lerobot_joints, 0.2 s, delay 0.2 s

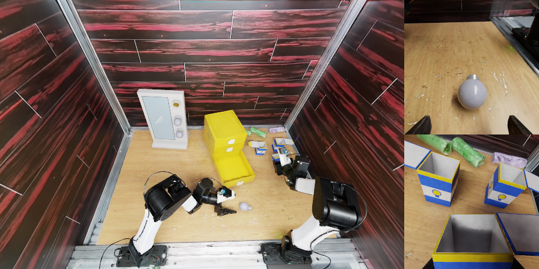R joints -18 98 38 29 -15 -24, 424 -390 81, 86 0 -52, 13 -97 22, 49. L joints -48 122 43 55 45 18, 204 -105 46, -10 -95 -28, -99 11 1, 76. Camera -76 60 882, 66 -2 -75, -2 -100 1
{"right_j1.pos": -17.8, "right_j2.pos": 98.3, "right_j3.pos": 38.0, "right_j4.pos": 28.6, "right_j5.pos": -15.0, "right_j6.pos": -24.1, "right_grip.pos": 56, "left_j1.pos": -48.4, "left_j2.pos": 121.8, "left_j3.pos": 43.0, "left_j4.pos": 54.8, "left_j5.pos": 45.1, "left_j6.pos": 17.6, "left_grip.pos": 87}

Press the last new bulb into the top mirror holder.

{"right_j1.pos": -13.4, "right_j2.pos": 113.4, "right_j3.pos": 38.0, "right_j4.pos": 62.8, "right_j5.pos": -3.1, "right_j6.pos": -2.6, "right_grip.pos": 54, "left_j1.pos": -48.4, "left_j2.pos": 121.8, "left_j3.pos": 43.0, "left_j4.pos": 54.7, "left_j5.pos": 45.1, "left_j6.pos": 17.6, "left_grip.pos": 88}
